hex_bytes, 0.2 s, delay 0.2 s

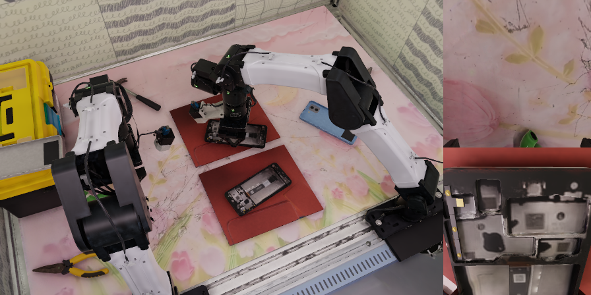R 41 805 537, 6 100 -3, 17 2 98, 73. L -213 749 400, 0 100 -2, 38 -2 -93, 90. Camera 837, 0 86 52, 100 0 0

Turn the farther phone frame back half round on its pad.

7FD7FF8988007FA7B03CF800800800800800800000
